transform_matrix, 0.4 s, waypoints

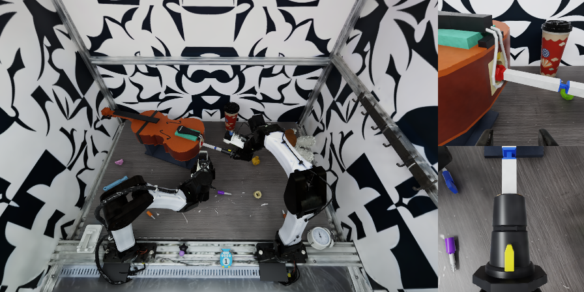R 372 -127 174, 17 50 -85, 93 -36 -2, 24. L 352 18 166, 99 0 -11, 0 -100 -1, 33. Camera -137 -39 897, 61 -1 -79, 0 -100 1
right matrix: 0.310 0.935 0.175 0.372 0.789 -0.355 0.502 -0.127 0.531 -0.018 -0.847 0.174; gripper: 0.024
left matrix: 0.114 -0.002 0.993 0.352 -0.010 -1.000 -0.001 0.018 0.993 -0.010 -0.114 0.166; gripper: 0.033

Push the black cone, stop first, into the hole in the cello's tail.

right matrix: 0.297 0.935 0.196 0.382 0.788 -0.355 0.503 -0.114 0.539 0.005 -0.842 0.175; gripper: 0.000
left matrix: 0.113 -0.002 0.994 0.352 -0.009 -1.000 -0.001 0.018 0.994 -0.009 -0.113 0.167
